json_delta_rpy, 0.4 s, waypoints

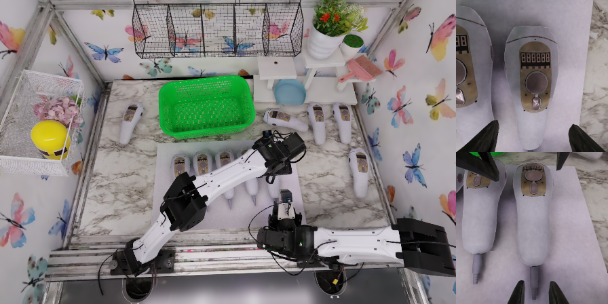R 160 -156 60, 81 1 -58, 3 -100 2, 22. L 282 -138 105, 27 -20 -94, 2 -98 21, 70. Camera -39 40 894, 44 -3 -90, -3 -100 2

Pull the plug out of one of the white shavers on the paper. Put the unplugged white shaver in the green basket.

{"right": {"position": {"x": 0.0, "y": -0.1, "z": 0.0}}, "left": {"position": {"x": -4.9, "y": 1.0, "z": -5.4}, "rotation": {"roll": 1.5, "pitch": 1.0, "yaw": 0.0}}}
